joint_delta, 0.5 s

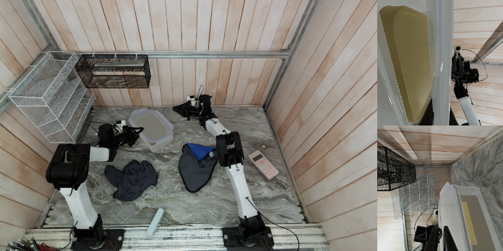R joints 15 156 129 18 -58 83, 611 3 133, 29 95 -9, -5 -8 -100, 5. L joints -1 114 53 45 46 -78, 479 177 113, 65 -73 -20, 13 -16 98, 11. Camera -122 -64 890, 63 -1 -78, -1 -100 0

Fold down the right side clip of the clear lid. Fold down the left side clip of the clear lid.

R500500500500500500499 L517481485477527513512
